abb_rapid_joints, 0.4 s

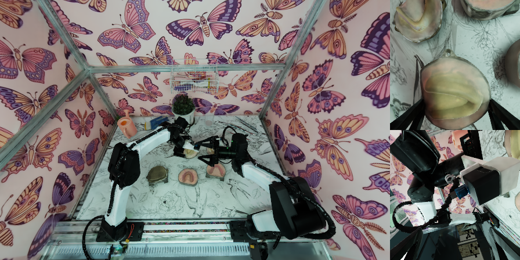R joints 14 85 39 33 -67 95, 298 -71 218, 15 99 -9, -29 -4 -96, 95. L joints -32 128 108 -57 16 76, 388 2 72, 4 -36 -93, -94 31 -16, 88. Camera -49 -48 798, 64 0 -77, -1 -100 -1
T_ROB_R: MoveAbsJ [14.1,84.8,39.2,33.4,-67.1,94.9], vmax, fine, tool0;
T_ROB_R: g_MoveTo 95.4;
T_ROB_L: MoveAbsJ [-32.4,128.0,108.5,-56.9,15.6,76.2], vmax, fine, tool0;
T_ROB_L: g_MoveTo 87.7;

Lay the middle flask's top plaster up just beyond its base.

T_ROB_R: MoveAbsJ [13.8,85.4,38.9,26.1,-67.5,93.1], vmax, fine, tool0;
T_ROB_L: MoveAbsJ [-33.2,138.0,120.6,-69.0,13.6,72.6], vmax, fine, tool0;
T_ROB_L: g_MoveTo 60.1;
